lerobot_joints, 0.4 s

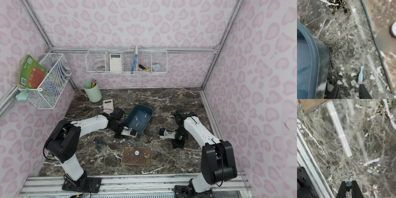R joints 15 92 66 -74 -14 -59, 215 -202 89, -24 18 -95, 92 -27 -28, 9. L joints -25 102 61 -36 25 77, 283 92 34, -1 -47 -88, -97 22 -10, 29. Camera -91 -70 877, 64 5 -76, 7 -100 0
{"right_j1.pos": 15.3, "right_j2.pos": 92.3, "right_j3.pos": 66.5, "right_j4.pos": -74.5, "right_j5.pos": -13.8, "right_j6.pos": -58.9, "right_grip.pos": 10, "left_j1.pos": -24.6, "left_j2.pos": 102.2, "left_j3.pos": 61.1, "left_j4.pos": -36.3, "left_j5.pos": 25.1, "left_j6.pos": 76.7, "left_grip.pos": 31}

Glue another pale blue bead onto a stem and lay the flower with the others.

{"right_j1.pos": 15.3, "right_j2.pos": 92.3, "right_j3.pos": 66.5, "right_j4.pos": -74.5, "right_j5.pos": -13.8, "right_j6.pos": -58.9, "right_grip.pos": 0, "left_j1.pos": -23.8, "left_j2.pos": 105.1, "left_j3.pos": 66.1, "left_j4.pos": -46.8, "left_j5.pos": 28.8, "left_j6.pos": 81.4, "left_grip.pos": 31}
